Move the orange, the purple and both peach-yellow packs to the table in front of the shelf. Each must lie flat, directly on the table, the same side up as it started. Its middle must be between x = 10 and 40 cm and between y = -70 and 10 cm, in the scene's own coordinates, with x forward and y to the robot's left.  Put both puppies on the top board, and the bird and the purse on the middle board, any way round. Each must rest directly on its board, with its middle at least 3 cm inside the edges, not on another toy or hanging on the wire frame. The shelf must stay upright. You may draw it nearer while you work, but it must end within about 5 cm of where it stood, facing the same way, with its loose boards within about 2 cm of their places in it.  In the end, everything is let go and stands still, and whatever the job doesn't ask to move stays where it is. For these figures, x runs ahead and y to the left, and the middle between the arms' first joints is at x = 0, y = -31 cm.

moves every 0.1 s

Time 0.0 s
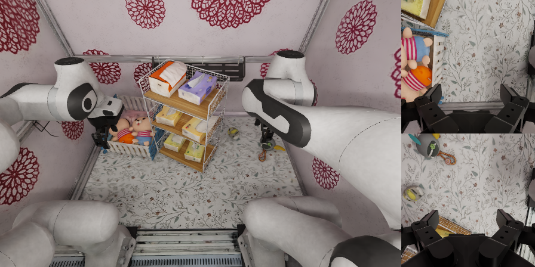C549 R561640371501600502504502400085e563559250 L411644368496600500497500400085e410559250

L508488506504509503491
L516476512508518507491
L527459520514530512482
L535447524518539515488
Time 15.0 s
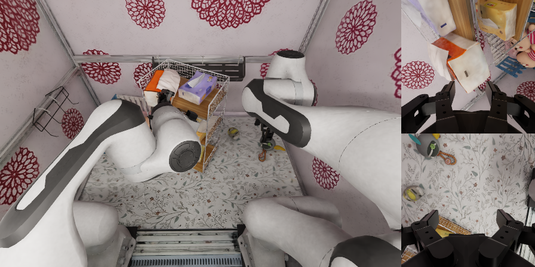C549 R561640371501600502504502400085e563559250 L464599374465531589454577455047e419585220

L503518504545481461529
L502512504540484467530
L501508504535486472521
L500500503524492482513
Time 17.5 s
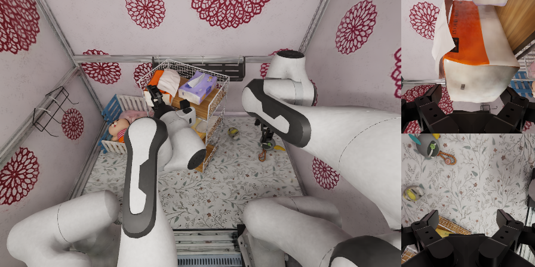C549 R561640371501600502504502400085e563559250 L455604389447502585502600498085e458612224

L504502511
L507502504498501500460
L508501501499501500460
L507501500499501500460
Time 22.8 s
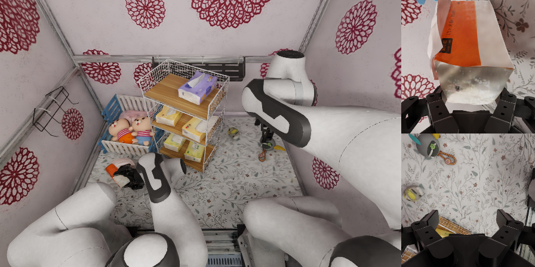C549 R561640371501600502504502400085e563559250 L405696349407536500534588466069e477605249

L498528506504499499521
L501527505504498499512
L504525503504498500500
L515519499504498500500
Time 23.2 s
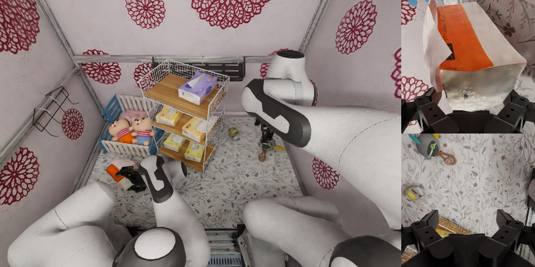C549 R561640371501600502504502400085e563559250 L405700348407537500534588466085e479607251

L525514495504499500500
L531508490503498500500
L535504486503498500500
L528495487503498500500
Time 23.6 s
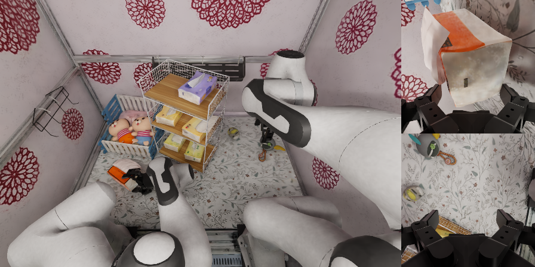C549 R561640371501600502504502400085e563559250 L414702346407536501534588466085e478607249

L521487490503498499500e488495483
L511489494503498499500e491495488
L504493496
L500499497
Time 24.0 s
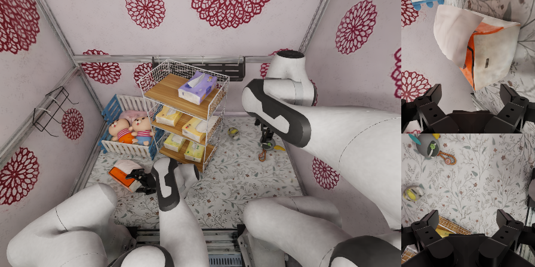C549 R561640371501600502504502400085e563559250 L419699345407537502534588468085e475606244

L497501498
L497501498
L497501498
L497501498
L498502499
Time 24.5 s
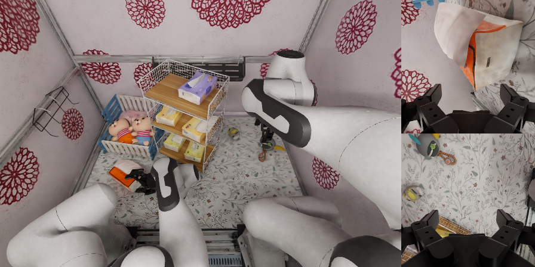C549 R561640371501600502504502400085e563559250 L418699345407537501534588468085e475606244

L499502499
L500502499
L501502499
L501502499
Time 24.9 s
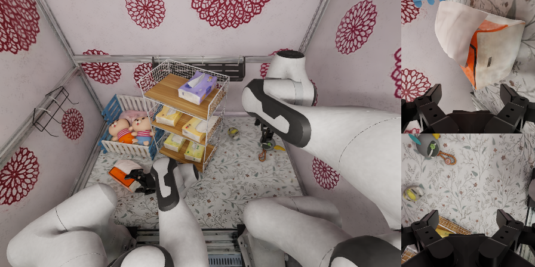C549 R561640371501600502504502400085e563559250 L418699344407537501535589470085e475606244

L501502499
L501502500
hold
hold
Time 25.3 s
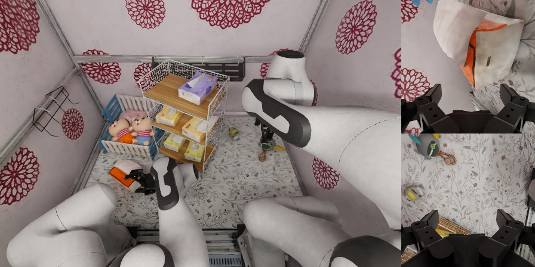C549 R561640371501600502504502400085e563559250 L418699344407537500535588469085e474605244

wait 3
R499500502501488496495 L503481501499502500500
R497500504501476492495 L505462500499503500500
R495499507502460487489 L518438498496510499500
R492499511503450484493 L530423494493516497500
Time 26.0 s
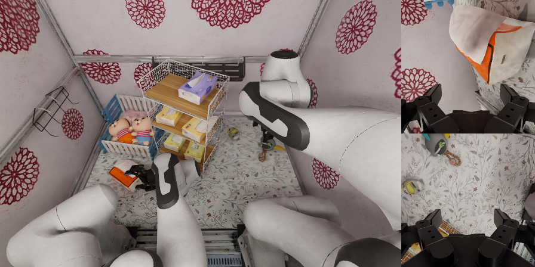C549 R561640372508600504528502404075e565559250 L421689346407536503533589468085e470602241

R490493512503444481488 L543420489490524495500
R488489512502442480493 L551423484487529494500
R486479510502441478487 L548424484486531493500
R485469509502441477492 L543424486485532492500e407483456
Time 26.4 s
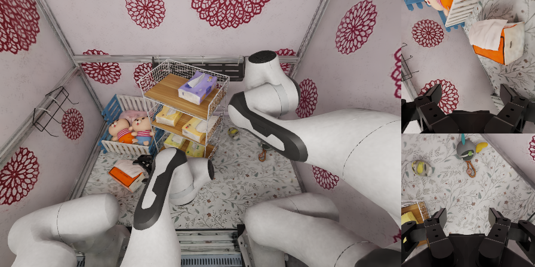C549 R557636375523596513575492434060e569559250 L437665344413543524528583452085e447592227

R482459508501442476488 L524425491484527489500
R481451507500443475493 L508426495483523487500
R478444504498444473488 L489433500484518484500
R477441501497445470492 L477439503484515482500
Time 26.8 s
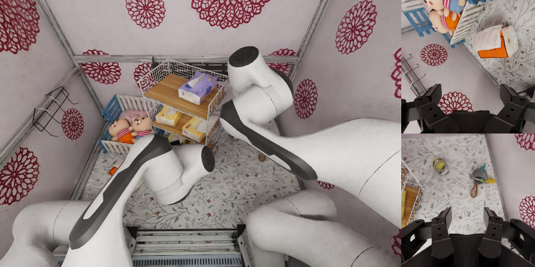C549 R551623377533589530594470485045e575562246 L442644343426559533528571435085e427587221

R474439498495447467488 L467453507485511478500
R472438497494449465493 L463465510485508476500
R469441496491450463483 L461481516487504473500
R466444497489451462487 L462492521488501471500
